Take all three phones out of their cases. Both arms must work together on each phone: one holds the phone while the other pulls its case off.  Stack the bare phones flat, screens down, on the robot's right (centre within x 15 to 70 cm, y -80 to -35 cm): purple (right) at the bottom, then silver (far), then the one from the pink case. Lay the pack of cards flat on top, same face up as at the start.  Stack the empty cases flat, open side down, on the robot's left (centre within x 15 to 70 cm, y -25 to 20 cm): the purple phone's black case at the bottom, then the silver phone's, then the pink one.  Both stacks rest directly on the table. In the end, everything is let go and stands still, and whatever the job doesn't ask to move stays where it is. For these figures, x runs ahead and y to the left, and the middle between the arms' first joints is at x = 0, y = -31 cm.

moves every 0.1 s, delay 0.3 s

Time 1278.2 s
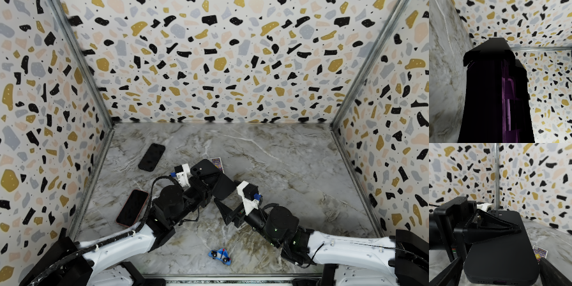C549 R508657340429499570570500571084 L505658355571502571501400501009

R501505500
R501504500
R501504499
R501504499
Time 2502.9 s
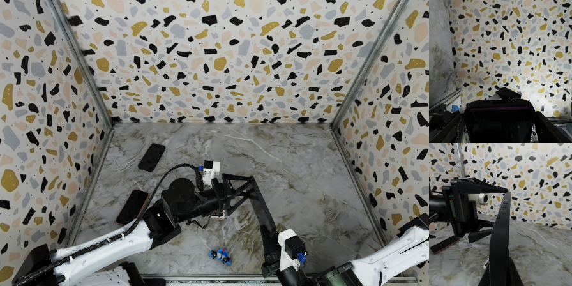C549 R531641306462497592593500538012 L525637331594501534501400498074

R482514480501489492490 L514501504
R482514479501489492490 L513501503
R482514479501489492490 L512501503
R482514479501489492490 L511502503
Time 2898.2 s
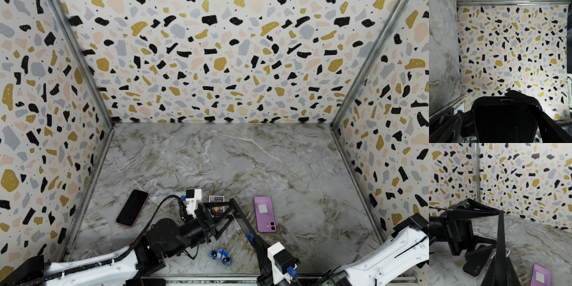C549 R525645300452499588588493547009 L514653322588493547494400496081

L500497500
L500497500
L500497500
L499504500
L499508500
L499508500
L498510500499498501500
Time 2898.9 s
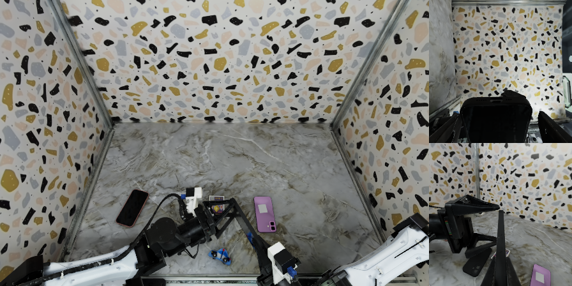C549 R525645300453499588588493547009 L514651322588491547492400495081

L497513500499497501500
L499514501499497501500
L500515503499497502500
L501515503499497502500
L500514501499498503500
L499514500499499503500
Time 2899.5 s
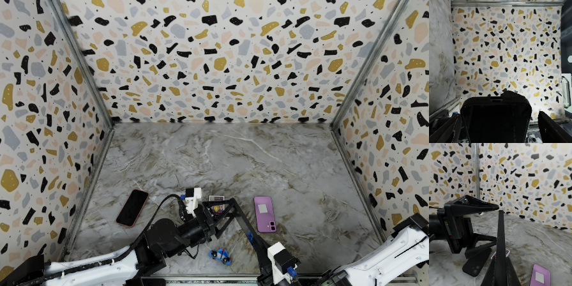C549 R525645300453499588588492547009 L514651322587489548491401495081

L499515500499499503500
L499515500499499503500
L499514500499499503500
L500513500498499504500
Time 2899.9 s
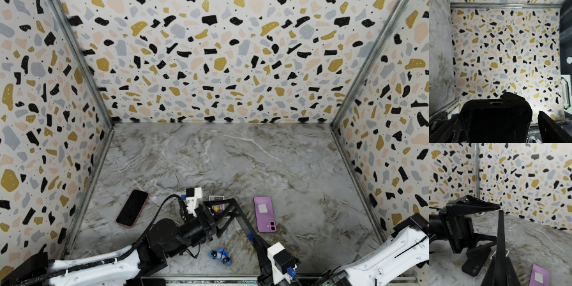C549 R525645300453499588588491547009 L514651323587489548490401495081

L500511500499499503500
L500509500499500503500
L500508500499500503500
L500503500
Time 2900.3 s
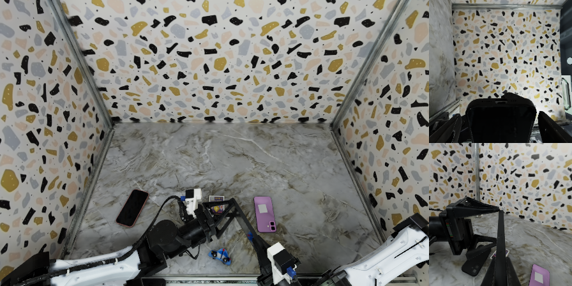C549 R525645300453499588588491547009 L514652323586489549490401495081

L501502500
L500502500
hold
hold
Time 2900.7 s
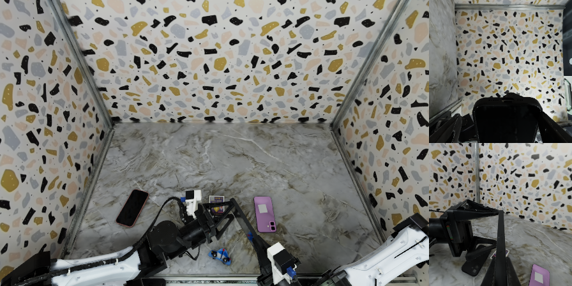C549 R525645300453499588588491547009 L514654323586491549492400496081

hold
L500497500
L500497500
L500497500
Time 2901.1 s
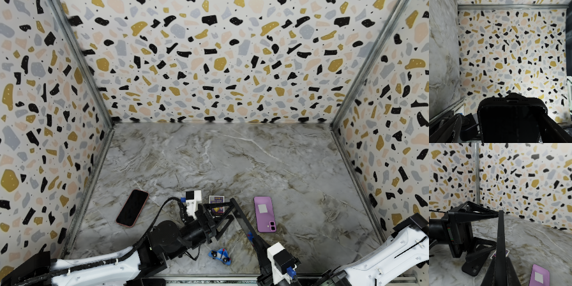C549 R525645300453499588588491547009 L514655323587493549494400496081

L500497500
L498496499
L495496497
L495497498
L497496499
L499498500
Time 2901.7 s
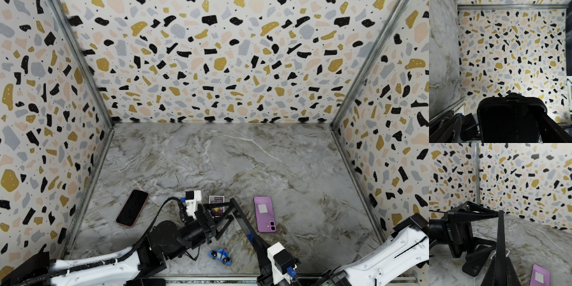C549 R525645300453499588588492547009 L514655323587492549493400496081

L501498500
L501496500
L501495500
L501493500
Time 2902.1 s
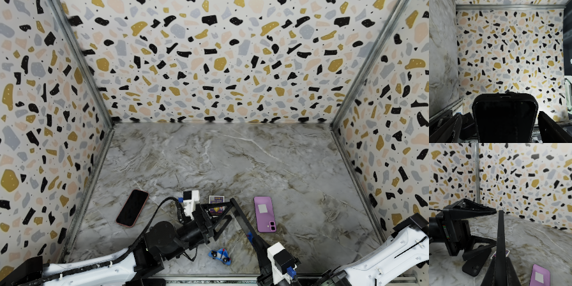C549 R525645300453499588588492547009 L512654322587492549493400496081

L501492500
L501492501
L501493501
L501495500
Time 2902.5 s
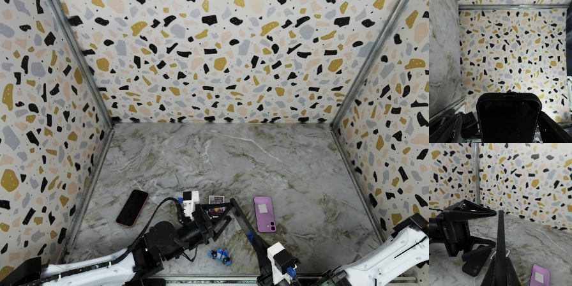C549 R525645300453499588588492547009 L512654322587493549494400496081

L501498500
hold
hold
hold
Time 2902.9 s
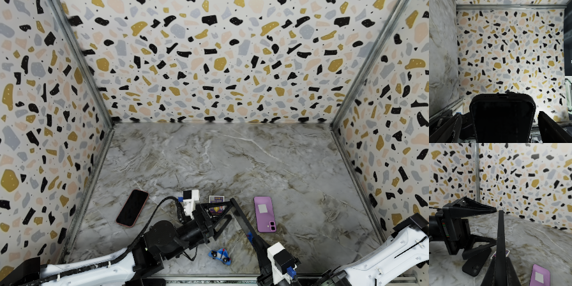C549 R525645300453499588588492547009 L512653322587492549493400496081

L503500501
L506499502
L507498503
L504496502
L502495500
R499501499 L501496500
